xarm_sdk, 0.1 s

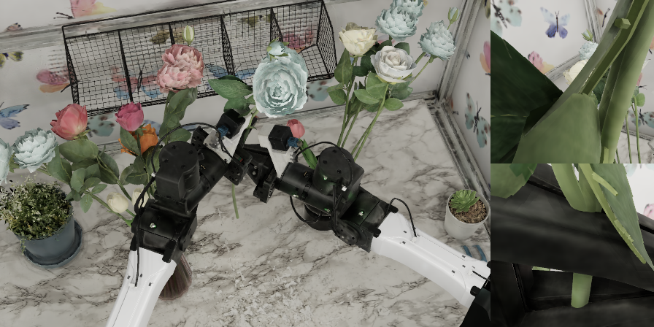R 352 34 456, 62 78 11, 78 -63 4, 3. L 359 11 512, 65 -76 2, -74 -64 -23, 3. Camera -377 176 1460, 57 -12 -81, -21 -98 0
right.set_servo_cartesian([352.3, 34.3, 456.1, 18.4, -83.6, -147.2])
right.set_gripper_position(26)
left.set_servo_cartesian([358.7, 10.6, 511.7, -85.7, -76.5, -143.6])
left.set_gripper_position(23)

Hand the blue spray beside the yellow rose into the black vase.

right.set_servo_cartesian([353.6, 36.3, 448.6, 17.9, -84.8, -146.6])
right.set_gripper_position(0)
left.set_servo_cartesian([357.9, 8.8, 513.4, -83.7, -76.8, -145.8])
left.set_gripper_position(0)
